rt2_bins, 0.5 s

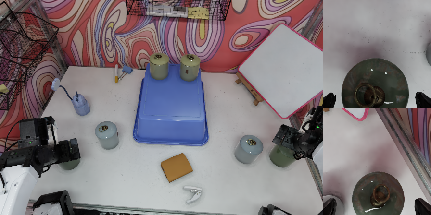R 261 -431 121, 51 -25 -82, -45 -89 0, 93. L 190 360 93, 51 16 -84, 30 -95 0, 93. Camera -123 -3 736, 64 4 -77, 6 -100 0

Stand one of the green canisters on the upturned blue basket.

0 128 128 87 129 128 129 0 128 128 103 128 128 128 0
